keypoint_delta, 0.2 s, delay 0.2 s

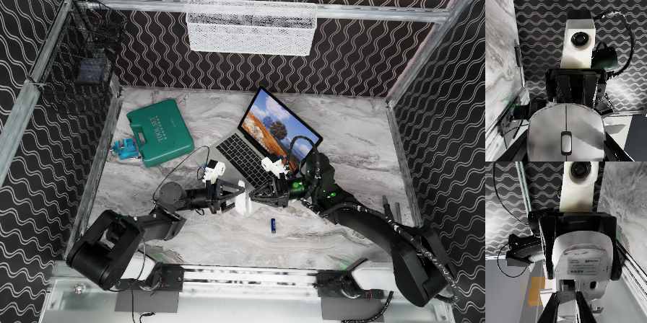R 50 759 302, -98 10 -15, 10 99 0, 17. L 12 778 313, 99 -10 8, -10 -100 1, 57. Camera 989, 2 88 47, 100 -2 0

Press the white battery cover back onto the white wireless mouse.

R498502499501508500500495499 L500500500501510500499491500
